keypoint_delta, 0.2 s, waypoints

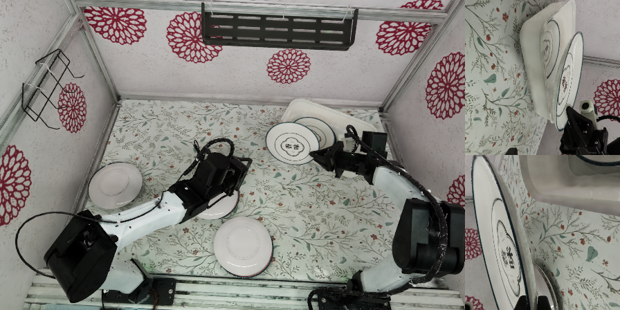R 278 755 507, -70 49 52, 39 87 -30, 4. L 51 716 438, 62 42 66, 28 -91 32, 38. Camera 900, 1 83 56, 100 -2 0

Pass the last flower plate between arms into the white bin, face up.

R521480525524520512519510510 L455508496498524492493512492
